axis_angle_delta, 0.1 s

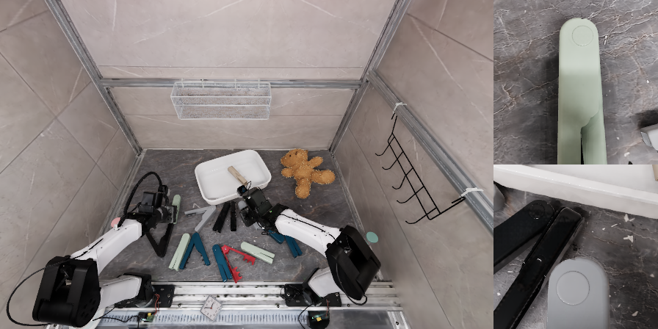R 291 -65 100, 51 34 -79, 56 -83 0, 30. L 305 278 67, 56 0 -83, -1 -100 -1, 57. Camera -114 -56 884, 65 -1 -76, -1 -100 1

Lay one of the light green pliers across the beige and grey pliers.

right position: 0.1 0.1 0.6; rotation: 0.75 -0.66 0.00 1.5; gripper: 1.6
left position: 0.0 0.0 0.0; gripper: 5.6
